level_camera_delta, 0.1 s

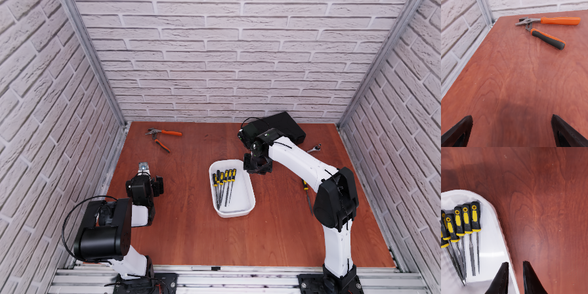R 143 766 495, 1 98 22, 99 1 -10, 14. L -306 831 490, -30 47 83, 95 19 24, 85. Camera 886, 1 78 63, 100 -1 0

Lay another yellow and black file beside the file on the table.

R465506501500504495499 L500500500
